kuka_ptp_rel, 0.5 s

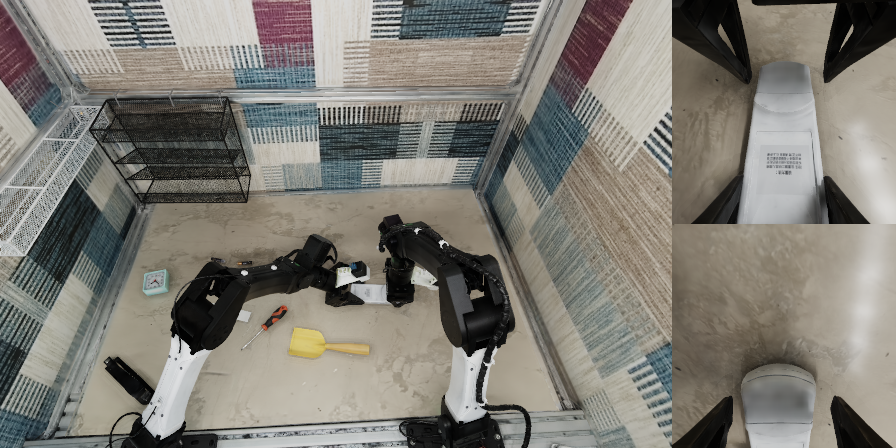R joints 14 110 78 -57 1 108, 342 -229 32, -1 -2 -100, -100 10 1, 70. L joints -39 135 90 -5 42 41, 355 -130 16, -7 -82 -57, -100 9 -2, 54. Camera -113 -54 891, 63 -2 -78, -5 -100 -1

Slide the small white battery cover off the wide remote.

R: PTP_REL {A1 -0.12, A2 -0.11, A3 -0.03, A4 -0.03, A5 0.00, A6 -0.12}
R: GRIP(69.2)
L: PTP_REL {A1 0.00, A2 -0.09, A3 0.04, A4 -0.13, A5 0.00, A6 0.00}
L: GRIP(13.9)
